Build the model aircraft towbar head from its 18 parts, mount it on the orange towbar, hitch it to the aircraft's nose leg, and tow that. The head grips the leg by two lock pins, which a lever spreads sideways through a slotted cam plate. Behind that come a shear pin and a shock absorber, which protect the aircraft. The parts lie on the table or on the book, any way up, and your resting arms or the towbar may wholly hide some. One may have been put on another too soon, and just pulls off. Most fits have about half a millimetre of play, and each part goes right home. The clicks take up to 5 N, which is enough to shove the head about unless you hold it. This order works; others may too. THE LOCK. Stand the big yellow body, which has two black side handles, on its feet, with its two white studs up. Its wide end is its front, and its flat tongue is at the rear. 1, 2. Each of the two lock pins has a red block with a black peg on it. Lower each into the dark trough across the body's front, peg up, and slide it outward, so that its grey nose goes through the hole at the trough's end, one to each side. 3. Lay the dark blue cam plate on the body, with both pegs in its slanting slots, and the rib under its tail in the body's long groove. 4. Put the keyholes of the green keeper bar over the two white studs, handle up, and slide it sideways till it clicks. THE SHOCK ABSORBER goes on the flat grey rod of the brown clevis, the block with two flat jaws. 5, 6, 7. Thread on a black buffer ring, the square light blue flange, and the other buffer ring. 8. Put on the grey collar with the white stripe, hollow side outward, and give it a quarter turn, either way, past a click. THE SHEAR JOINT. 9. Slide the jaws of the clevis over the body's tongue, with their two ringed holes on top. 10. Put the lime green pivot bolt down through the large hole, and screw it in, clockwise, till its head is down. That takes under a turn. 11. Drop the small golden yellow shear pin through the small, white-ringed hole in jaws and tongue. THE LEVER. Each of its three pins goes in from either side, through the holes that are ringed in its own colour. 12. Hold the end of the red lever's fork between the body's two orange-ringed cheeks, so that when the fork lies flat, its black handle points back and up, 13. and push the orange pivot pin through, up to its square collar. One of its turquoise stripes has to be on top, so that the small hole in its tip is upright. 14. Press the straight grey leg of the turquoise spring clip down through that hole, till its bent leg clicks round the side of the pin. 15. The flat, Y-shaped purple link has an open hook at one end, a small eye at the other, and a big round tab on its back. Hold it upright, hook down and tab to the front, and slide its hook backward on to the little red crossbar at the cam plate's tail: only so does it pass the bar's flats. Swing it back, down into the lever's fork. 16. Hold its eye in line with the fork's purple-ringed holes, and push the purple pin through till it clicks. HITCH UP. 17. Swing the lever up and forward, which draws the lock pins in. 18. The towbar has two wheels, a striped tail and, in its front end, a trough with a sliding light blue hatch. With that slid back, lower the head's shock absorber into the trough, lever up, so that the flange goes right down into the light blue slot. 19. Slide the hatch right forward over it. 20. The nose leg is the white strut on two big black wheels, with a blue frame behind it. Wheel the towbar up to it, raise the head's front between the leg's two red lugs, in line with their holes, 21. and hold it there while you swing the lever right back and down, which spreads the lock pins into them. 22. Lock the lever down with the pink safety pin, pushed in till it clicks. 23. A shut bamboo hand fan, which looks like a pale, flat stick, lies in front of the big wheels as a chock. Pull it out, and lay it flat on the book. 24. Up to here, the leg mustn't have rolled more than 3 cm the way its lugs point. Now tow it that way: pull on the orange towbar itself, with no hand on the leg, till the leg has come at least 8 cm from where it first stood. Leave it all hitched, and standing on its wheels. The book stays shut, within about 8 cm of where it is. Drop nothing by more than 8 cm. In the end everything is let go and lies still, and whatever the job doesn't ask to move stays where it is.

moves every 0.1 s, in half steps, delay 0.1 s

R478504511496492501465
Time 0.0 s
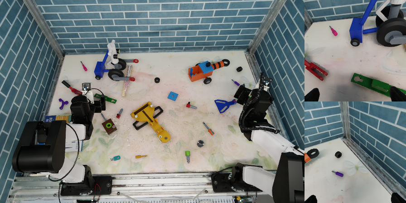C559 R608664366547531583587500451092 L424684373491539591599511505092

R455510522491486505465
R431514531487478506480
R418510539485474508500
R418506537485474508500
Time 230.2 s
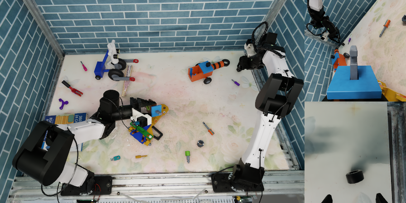C559 R618689420499587549600499504054 L499667343594522525498579439047

R499506504
R498504502
R496500501
hold
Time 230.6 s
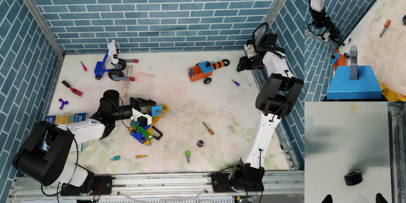C559 R619690420498587550600500505054 L499667343594522525498579439047

hold
hold
hold
R499516504500496498500
R501530510498492498500
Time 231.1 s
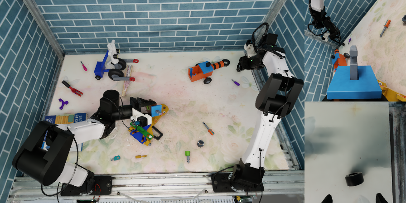C559 R618691420497587550600500506054 L499667343594522525498579439047

R500540512498488498500
R500538512498490500500
R498520514502492498500
R499498520506496499500
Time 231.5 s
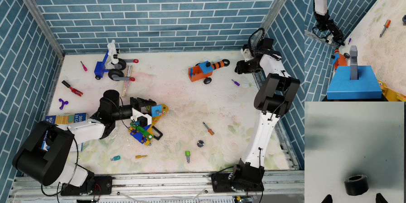C559 R618700420494589546599501511054 L499667343594522525498579439047

R499490524508496497500
R499490522508498499500
R497498518
R497502518
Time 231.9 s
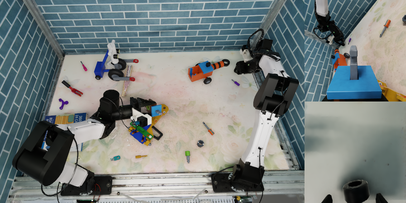C559 R618700422494588548599501511054 L499667343594522525498579439047

R497504518
R496504516
R496498514
R496490514
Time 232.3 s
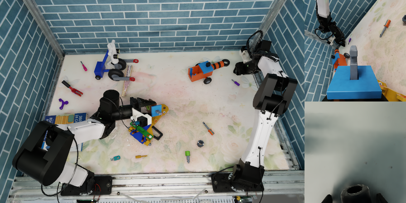C559 R618703422494588547599501511054 L499667343594522525498579439047

R496486514
R496488512
R496488512
R496488512
R497488510
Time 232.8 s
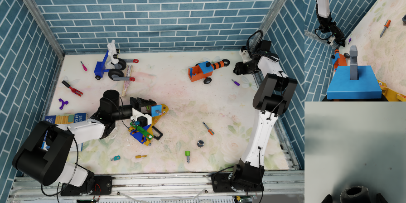C559 R618702423494587549599500511054 L499667343594522525498579439047

R497492506
hold
hold
R500500500500500500462
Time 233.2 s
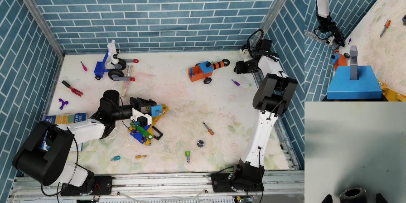C559 R618701424495587549599500511045 L499667343594522525498579439047

R500500500498500500462
R500502500498500500479
R498502498498500500486
R497504494496500499486
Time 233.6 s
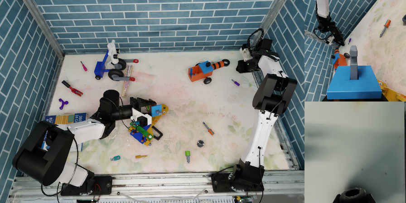C559 R619700424495586550599499511031 L499667343594522525498579439047

R497506492496500499486
R497504494
R499504494
R499504496
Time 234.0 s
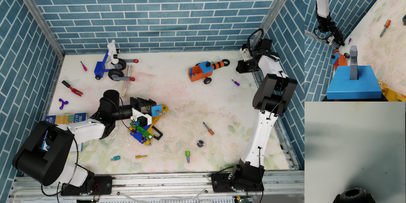C559 R618701424495587549599500511031 L499667343594522525498579439047

hold
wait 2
R493480481
R485460464500500502490
R460436438499498506490
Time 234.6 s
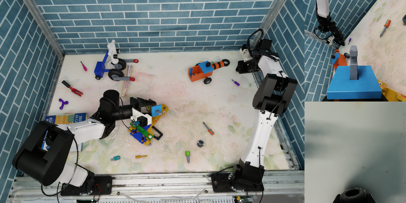C559 R617701420494588547599501511031 L499667343594522525498579439047

R440412425501498510490
R425402441506496513490
R420398463510496516490
R421408475512496518490
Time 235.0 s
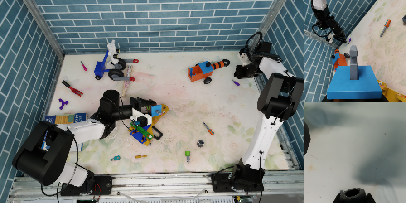C559 R606692409489589545599505514031 L499667343594522525498579439047

R442438480508498517490
R439450475503500519490
R433450476503500521490
R417442470501498524490
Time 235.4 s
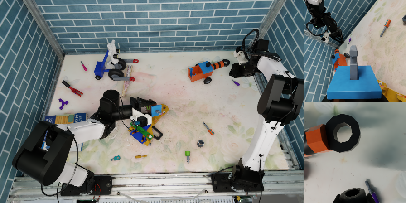C559 R597689405482589543598513514031 L499667343594522525498579439047

R432440480505498521490
R432438480505498521490
R429442474501498522490
R418444466498498526490
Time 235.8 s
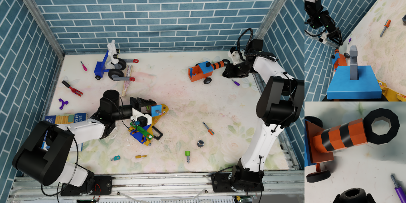C559 R587685401474588541596521516031 L499667343594522525498579439047

R431448474501498522490
R432448468499498522490
R432446466499500524490
R421444457496498526490
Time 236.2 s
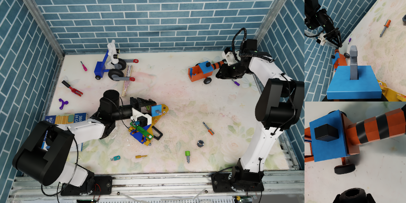C559 R578682397467587538594529516031 L499667343594522525498579439047

R434448466499498522490
R434446465497498522490
R435448459495498523490
R425450447492498525490
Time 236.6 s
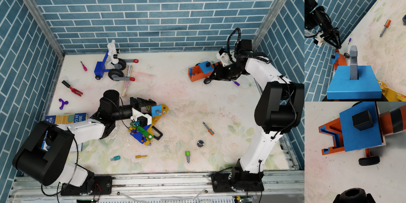C559 R568679392460585534592537516031 L499667343594522525498579439047

R437452457495498522490
R438450455495498522490
R438450453493498523490
R430450440490498525490
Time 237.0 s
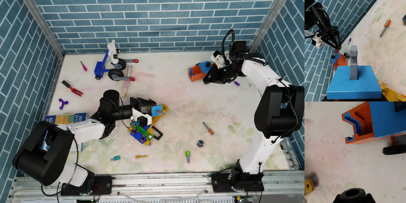C559 R559676385453583528588545515031 L499667343594522525498579439047

R442452451493498521490
R444450450491498523490
R445450446489498523490
R437452433486498524490
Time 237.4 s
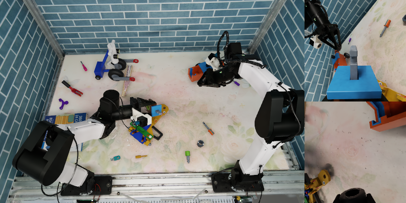C559 R549673377445581521584553513031 L499667343594522525498579439047

R448456442489496521490
R448454440489498521490
R450454438487498522490
R442454425483496524490
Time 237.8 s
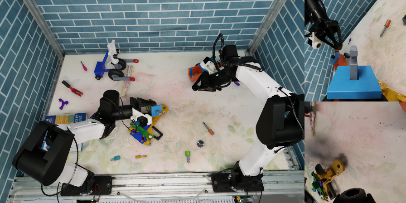C559 R543670369440579516580559511031 L499667343594522525498579439047

R452456441487496520490
R454456439487498520490
R457456431483498520490
R451456416479496521490
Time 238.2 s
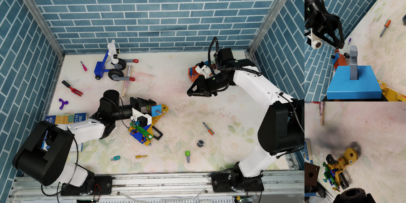C559 R536667360435576508576565507030 L499667343594522525498579439047

R461456436485496520490
R463458432483498520490
R464458426481498520490
R458458411477496521490
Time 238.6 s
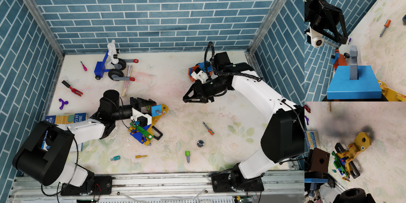C559 R530665350430572500572569503030 L499667343594522525498579439047

R465458431481496518490
R469458431479496517490
R470460425477496517490
R466460408473496518490
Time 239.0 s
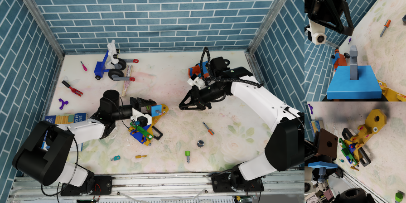C559 R524662338427567490568573497031 L499667343594522525498579439047

R474462426477496517490
R467458433475496517490
R457458433471496516490
R448458424468494516490
